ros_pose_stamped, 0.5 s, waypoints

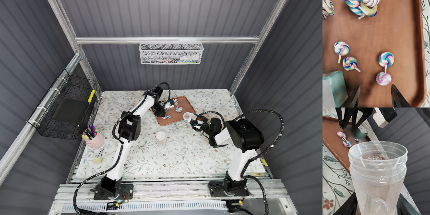R 420 -171 80, 80 56 -21, 51 -46 72, 54. L 490 33 44, 12 -37 -92, -97 -25 -3, 43. Camera -123 55 876, 63 -1 -78, -2 -100 0
right_pose: {position: {x: 0.4198, y: -0.1712, z: 0.0801}, orientation: {x: 0.587, y: 0.512, z: 0.623, w: 0.071}}
right_gripper: {position: 0.0544}
left_pose: {position: {x: 0.4896, y: 0.0327, z: 0.0443}, orientation: {x: 0.772, y: -0.604, z: 0.164, w: 0.111}}
left_gripper: {position: 0.0432}

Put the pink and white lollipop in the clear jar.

right_pose: {position: {x: 0.4203, y: -0.1709, z: 0.0807}, orientation: {x: 0.585, y: 0.513, z: 0.624, w: 0.073}}
right_gripper: {position: 0.0399}
left_pose: {position: {x: 0.4816, y: 0.0308, z: 0.0143}, orientation: {x: 0.769, y: -0.608, z: 0.150, w: 0.128}}
left_gripper: {position: 0.0436}
